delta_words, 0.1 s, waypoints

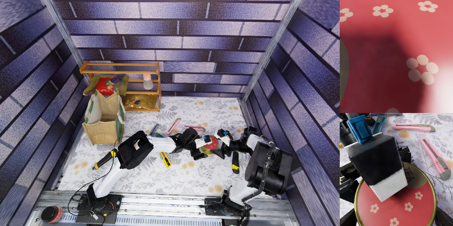R 249 762 394, -73 58 37, 45 1 89, 92. L 202 836 403, 80 59 9, 11 0 -99, 91. Camera 849, 0 77 63, 100 0 0

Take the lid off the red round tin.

R right 28 down 2 away 46 cw 6 close 40 L left 2 up 2 near 3 cw 1 open 3
